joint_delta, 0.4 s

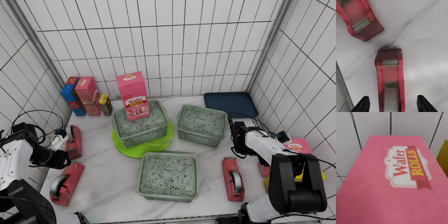R joints -3 87 51 -59 73 94, 222 -476 164, -7 -95 -29, -100 7 2, 61. L joints 31 82 68 -66 9 43, 254 425 139, 22 -6 -97, -22 -98 1, 57. Camera -94 -15 818, 66 -2 -75, -6 -100 -2

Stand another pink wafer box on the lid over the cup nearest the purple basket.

R499429651350501432489 L500500500500500500499
